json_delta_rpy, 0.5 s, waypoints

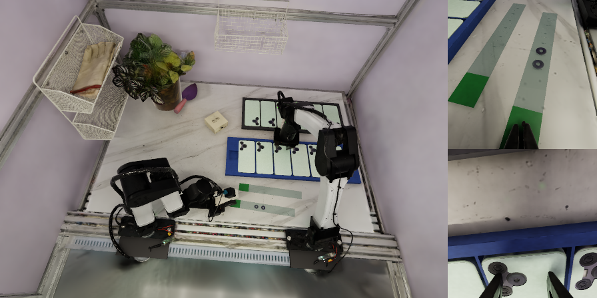R 379 -203 29, -2 -1 -100, -9 -100 1, 39. L 117 -3 14, 16 -86 -49, -98 -18 -1, 3. Camera -158 34 919, 49 1 -87, 7 -100 2

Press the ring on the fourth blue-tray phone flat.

{"right": {"position": {"x": -9.0, "y": 8.2, "z": 26.6}, "rotation": {"roll": 0.8, "pitch": -0.7, "yaw": 0.2}}, "left": {"position": {"x": -1.0, "y": 2.4, "z": -5.1}, "rotation": {"roll": 1.4, "pitch": 1.1, "yaw": 0.2}, "grip": 0.04}}
